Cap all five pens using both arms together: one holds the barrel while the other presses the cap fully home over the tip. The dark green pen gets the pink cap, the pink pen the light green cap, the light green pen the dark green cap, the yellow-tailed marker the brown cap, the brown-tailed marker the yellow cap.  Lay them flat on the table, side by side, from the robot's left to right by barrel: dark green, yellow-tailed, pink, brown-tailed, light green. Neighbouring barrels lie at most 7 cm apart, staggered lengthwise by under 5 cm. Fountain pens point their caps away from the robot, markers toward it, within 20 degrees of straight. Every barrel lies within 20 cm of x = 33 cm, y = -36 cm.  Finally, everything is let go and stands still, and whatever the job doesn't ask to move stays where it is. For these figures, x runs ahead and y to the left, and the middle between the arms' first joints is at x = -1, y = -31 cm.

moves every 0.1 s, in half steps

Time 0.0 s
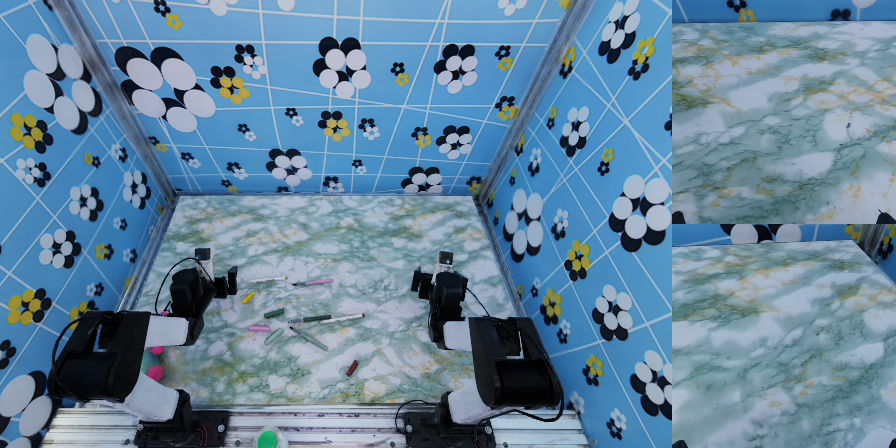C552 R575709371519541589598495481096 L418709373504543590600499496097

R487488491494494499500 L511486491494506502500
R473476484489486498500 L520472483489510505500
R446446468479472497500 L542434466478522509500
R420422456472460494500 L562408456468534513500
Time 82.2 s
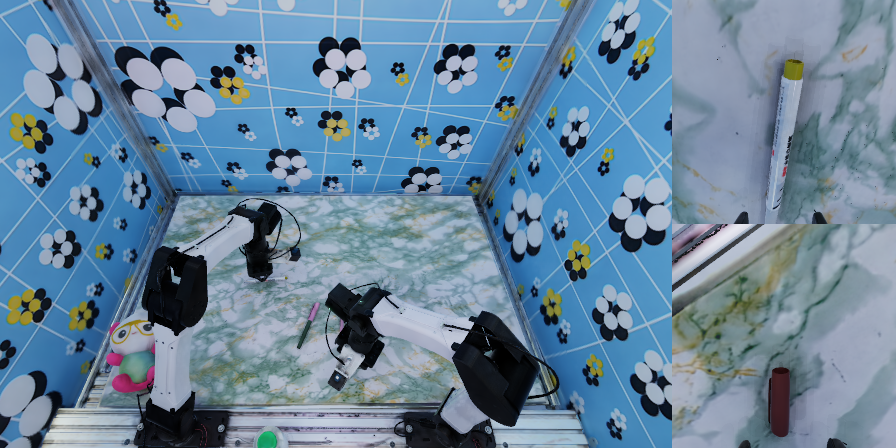C552 R513717309486598485416497554036 L447718370494600497522498402034

R510504496498504494500 L503498505506530487500
R505500497 L513486509508516486500
R503498498 L513480509509508487500
L513478506507504489500
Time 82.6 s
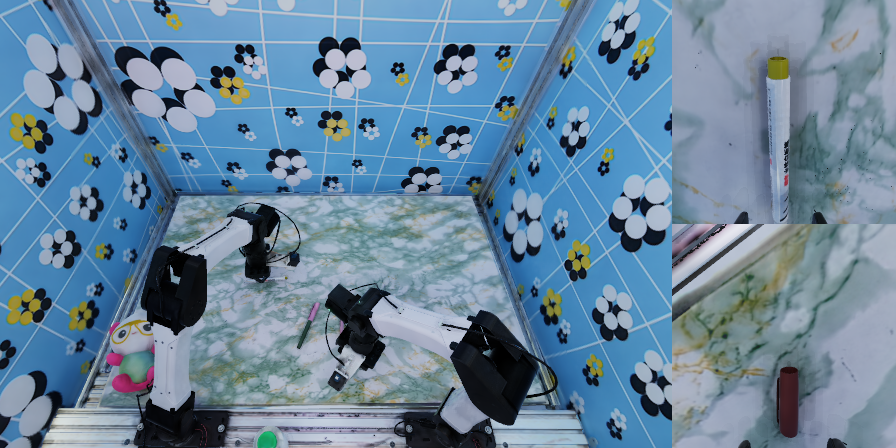C552 R514717308488598484417499555036 L446720370495600498512499401034

L511478502505500490500
L510478501505500490500
L508478502504500491500
L507482503503498493500
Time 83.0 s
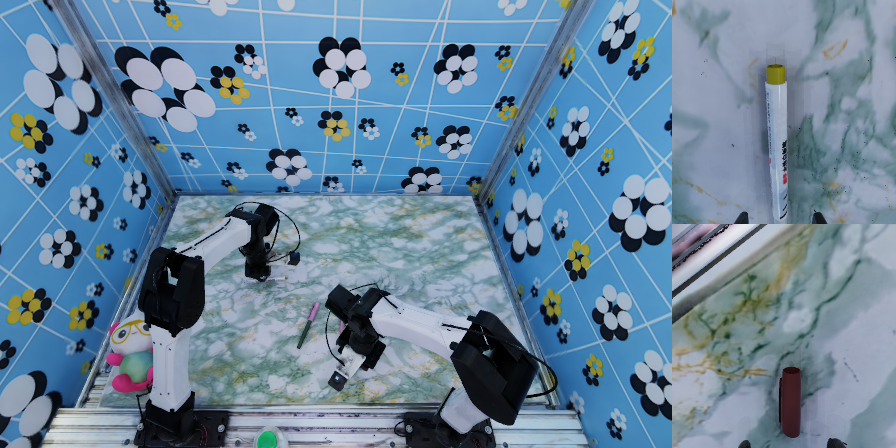C552 R514717308489598484417499555036 L448718370498600499511500401034

L502490503
L499496503
L498498504
L498498504
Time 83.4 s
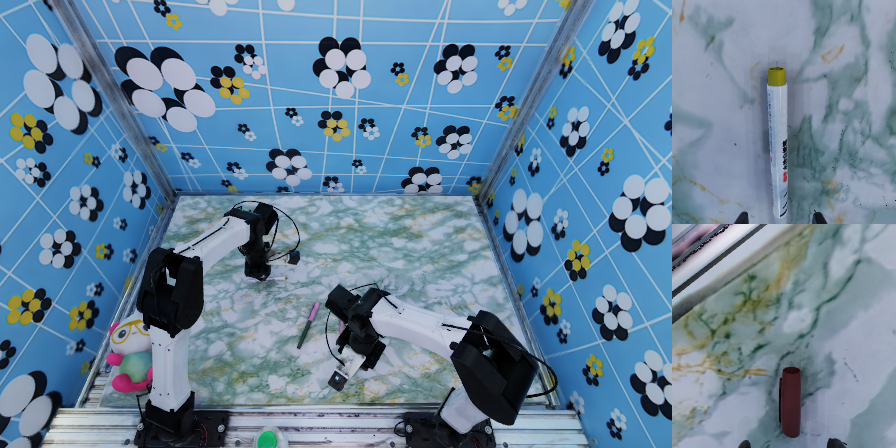C552 R514717308489598484417499555036 L448717370499600500511500401034

hold
hold
hold
hold
hold
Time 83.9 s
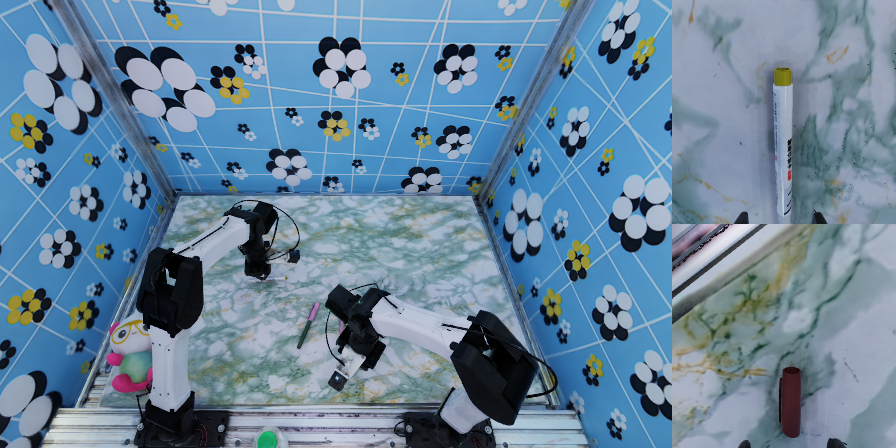C552 R514717308489598484417499555036 L448717371500600500512500401034

hold
L498502497
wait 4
R498514501 L500518500500502500500
R499532503498502501500 L500534500
R499544503 L500548500
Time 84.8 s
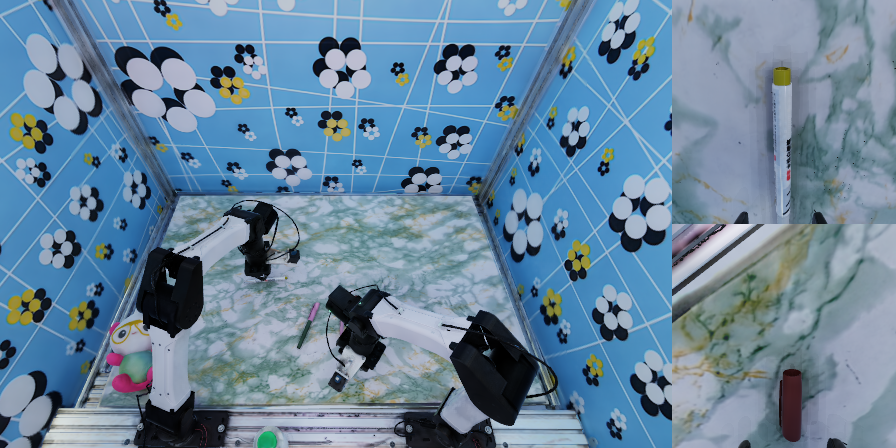C552 R514719308488598485417499555036 L448717371500600500512500401034

R498552504 L498560497
R495548503 L499558498
R495544503 L499556498
R494534506 L498552501
